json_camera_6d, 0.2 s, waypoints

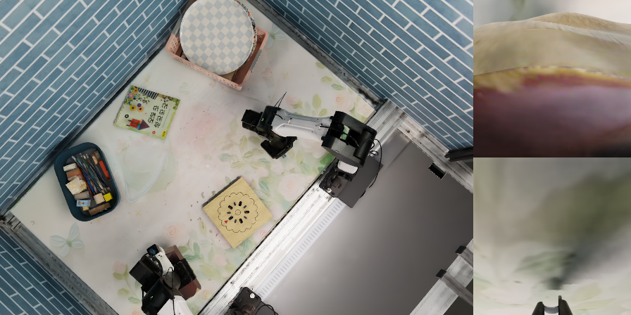R 152 -18 1261, 22 40 89, 77 -63 9, 11. L -186 365 1156, 1 11 99, 84 -55 5, 74. Camera 1283, 0 -9 -100
{"right": {"position": [0.152, -0.018, 1.261], "rotation": [-0.597, -0.669, 0.442, 0.772, -0.629, 0.092], "gripper": 0.011}, "left": {"position": [-0.186, 0.365, 1.156], "rotation": [-0.549, -0.830, 0.097, 0.836, -0.547, 0.047], "gripper": 0.074}}

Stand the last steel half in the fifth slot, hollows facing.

{"right": {"position": [0.148, -0.022, 1.254], "rotation": [-0.607, -0.678, 0.415, 0.771, -0.629, 0.101], "gripper": 0.009}, "left": {"position": [-0.186, 0.365, 1.156], "rotation": [-0.551, -0.829, 0.096, 0.835, -0.549, 0.049], "gripper": 0.034}}
